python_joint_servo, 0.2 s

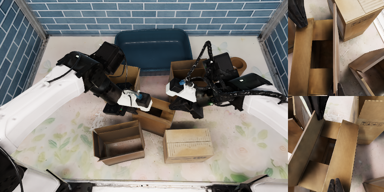R joints 23 85 61 -40 -45 -51, 261 -71 160, 2 77 -64, 100 -7 -6, 0. L joints -30 94 80 -65 34 77, 240 58 169, -14 -56 -81, -94 33 -7, 2. Camera -2 10 715, 48 3 -88, 2 -100 -2
right.servo_j([0.402, 1.484, 1.067, -0.698, -0.778, -0.890])
right.gripper.move(0.000)
left.servo_j([-0.521, 1.640, 1.404, -1.132, 0.597, 1.335])
left.gripper.move(0.002)

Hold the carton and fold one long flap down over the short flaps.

right.servo_j([0.398, 1.531, 1.067, -0.721, -0.786, -0.903])
left.servo_j([-0.522, 1.640, 1.404, -1.128, 0.596, 1.335])
left.gripper.move(0.000)
